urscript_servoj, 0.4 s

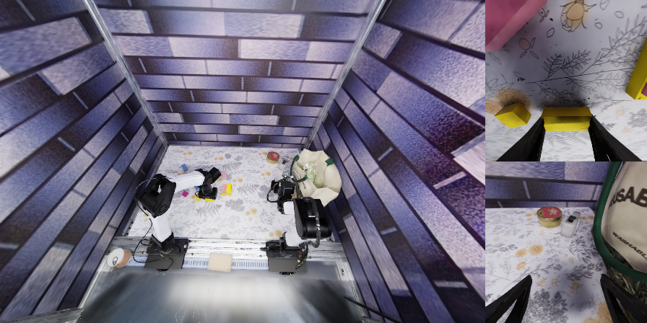R joints 3 88 19 42 11 1, 369 -327 79, 89 -17 -43, -16 -98 7, 94. L joints -33 108 68 -52 0 -29, 269 135 21, -3 2 -100, -7 -100 -2, 58. Camera -126 -69 894, 63 0 -78, 2 -100 2
servoj([0.0454, 1.5355, 0.3324, 0.7379, 0.1964, 0.0227]) # right
rq_move(0) # right
servoj([-0.5703, 1.8903, 1.1859, -0.9095, 0.0084, -0.5032]) # left
rq_move(97) # left

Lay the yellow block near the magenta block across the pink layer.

servoj([-0.5854, 1.8554, 1.3460, -1.0758, 0.0053, -0.3365]) # left
rq_move(208) # left
